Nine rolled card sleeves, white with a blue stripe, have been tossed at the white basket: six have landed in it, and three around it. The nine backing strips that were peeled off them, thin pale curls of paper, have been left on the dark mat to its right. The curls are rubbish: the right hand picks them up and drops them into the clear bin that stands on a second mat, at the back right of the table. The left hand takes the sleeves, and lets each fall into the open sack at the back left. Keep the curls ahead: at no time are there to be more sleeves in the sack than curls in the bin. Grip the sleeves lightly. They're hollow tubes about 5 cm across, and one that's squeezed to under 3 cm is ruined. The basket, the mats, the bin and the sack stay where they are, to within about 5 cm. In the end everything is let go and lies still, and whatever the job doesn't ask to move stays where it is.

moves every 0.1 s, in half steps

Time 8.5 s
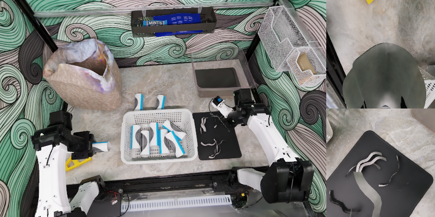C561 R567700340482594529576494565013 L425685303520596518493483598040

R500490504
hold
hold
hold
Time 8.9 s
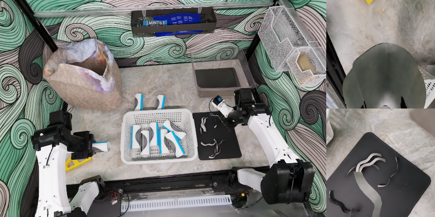C561 R567699340482594529575494565013 L425685303520596518493483598040

hold
R501488520502506502490 L493484518505508516500
R502476540504512502490 L484466535512516531500
R503458576508520504490 L484434565523528549500
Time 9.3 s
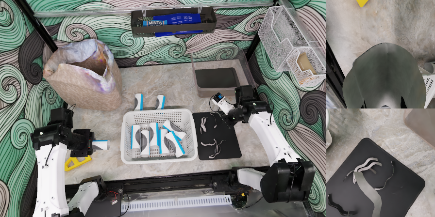C561 R567695344482593533576492564012 L425681306515597521501479598040

R506454599508528506490 L483414585530534560500
R509448619508536508490 L488394605536538564500
R510446631509542511490 L487384619540540567500
R512448639509544511490 L492380628542542567500
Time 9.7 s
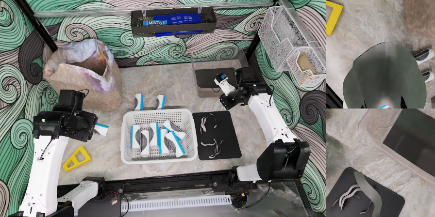C561 R567685364483589542585492553012 L426663321495593538532466588040

R514456641509546511490 L496380632544546565500
R515466647510548509490 L500380634544546563500
R517476649510548509490 L502378638544548561500
R515494655511548511490 L505378643542548561500
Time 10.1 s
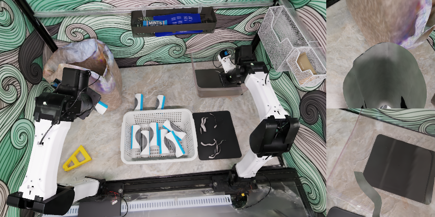C561 R568676389487585552594493534012 L428645341484580559562462568040

R516508659511548511490 L509380647543548559500
R513532643511544511490 L513384653541548557500
R510544629511540511490 L513388655541548555500
R505552586508532508490 L510398665541546553500
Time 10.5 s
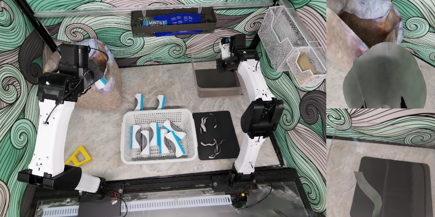C561 R570680410492582557599498516012 L430629363484564575585470544040

R500546566508524506490 L504408671541542549500
R498532538506516504540 L497430678539540544500
R496520526504512502540 L493446684540540542500
R497516520502508500529 L475472677538538538500
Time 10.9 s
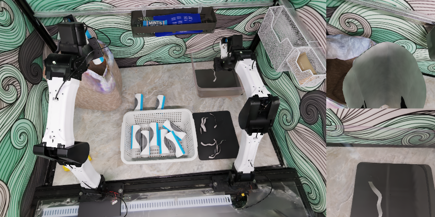C561 R570683414494581558599500510051 L427623389487550586596484523040

R497516518502508500500 L460484670536534536500
R497518516502506498500 L440500629532526530500
R497522514 L430506596529520526500
R497522514 L439516548519514519500
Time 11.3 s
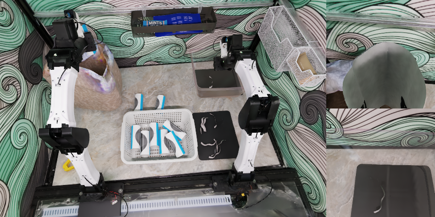C561 R570683415494580559600500509052 L414630406490543589599496514040

R497522512 L448520525511508515500
R500520506 L479504515511506509500
R502514502 L498474508516506505500
R502506498 L508450504520504503500
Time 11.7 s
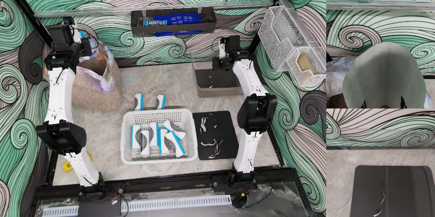C561 R569685416496580560600500507052 L409638408490547588599499512040

L508448504520504503500
L506452502520502503500
L506452502520502503500
L506458502516502503500
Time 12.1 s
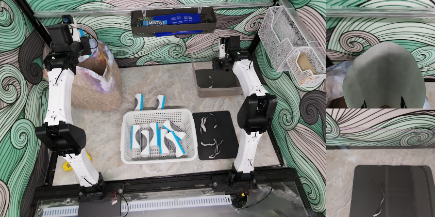C561 R570685416496580559600500507052 L409636408490544589599500511040

L506470504512502501500
L504488506506500500500
L504498506
L502502504
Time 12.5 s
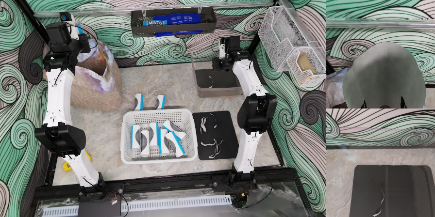C561 R570685416496580559600500507052 L409631408490538592599500511040

L500506502
L500506502
L500506502
L500506502
L500506502
L500506502
L500506502
L500506502
L500506502
L500506502
L500504502
L500504502
L500504502
L500506502
L500508502
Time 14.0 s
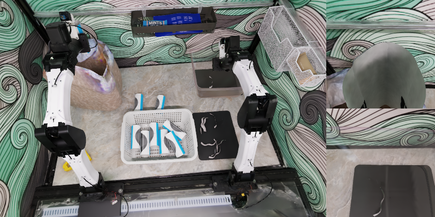C561 R570686416496581559600500507052 L409631409490538592599500511040

L500508502
L500506500
hold
hold
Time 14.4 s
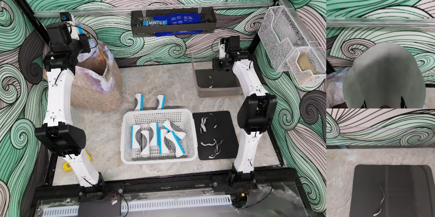C561 R570686416496581559600500507052 L409632409490539592599500511040

hold
hold
R501492480498502500490 L498500498500500500539
R501484458498502500490 L496502498498498502539
R499468420496504500495 L513504479492496502521
